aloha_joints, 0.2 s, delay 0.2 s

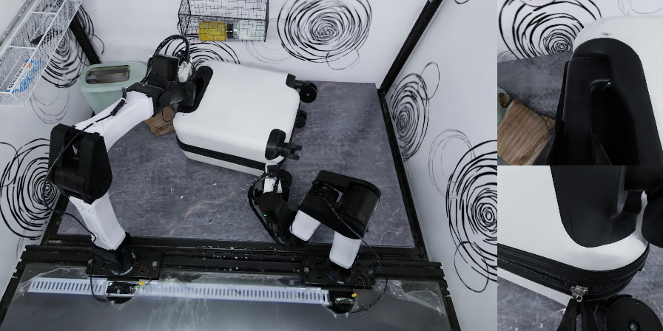R joints 60 102 14 68 49 17, 270 -98 86, 96 15 -23, 15 -99 -2, 6. L joints -17 105 84 -19 -4 -1, 506 164 208, 76 -17 -63, -23 -97 -2, 29. Camera -176 -43 894, 51 0 -86, 3 -100 2
[-0.297, 1.831, 1.475, -0.326, -0.063, -0.016, 0.31, 1.044, 1.787, 0.249, 1.180, 0.856, 0.292, 0.06]

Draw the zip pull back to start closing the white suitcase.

[-0.392, 1.766, 1.388, -0.340, -0.272, -0.211, 0.24, 0.890, 1.746, 0.167, 1.322, 0.754, 0.175, 0.01]
